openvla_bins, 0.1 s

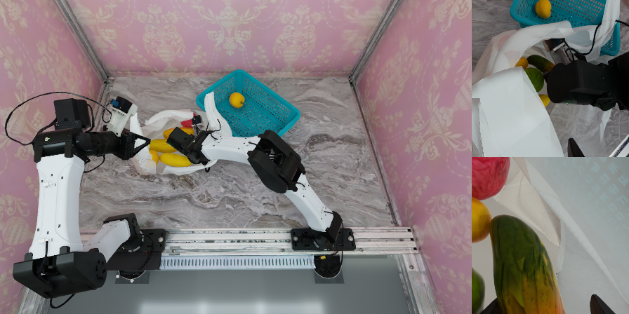R -106 -46 967, 8 -21 97, 97 -19 -12, 68. L -263 -49 722, 53 -13 84, 81 35 -47, 27. Camera 872, 1 -48 -88

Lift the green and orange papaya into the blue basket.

128 128 130 128 128 128 186 128 128 128 128 128 128 49
